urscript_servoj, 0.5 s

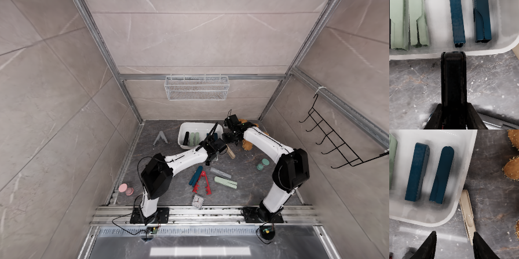R joints 22 106 88 -50 6 11, 408 -161 144, 37 5 -93, 17 -99 1, 45. L joints -53 113 89 -46 -21 -43, 318 -26 115, 48 -5 -88, -11 -99 -1, 26. Camera -47 65 801, 64 0 -76, -1 -100 0
servoj([0.3917, 1.8425, 1.5328, -0.8781, 0.0968, 0.1879]) # right
rq_move(131) # right
servoj([-0.9295, 1.9795, 1.5620, -0.8029, -0.3696, -0.7452]) # left
rq_move(184) # left

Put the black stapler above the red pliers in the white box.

servoj([0.3115, 1.6851, 1.2707, -0.6865, 0.0129, -0.0087]) # right
rq_move(129) # right
servoj([-0.7894, 2.1262, 1.9682, -1.0150, -0.3273, -0.6209]) # left
rq_move(255) # left
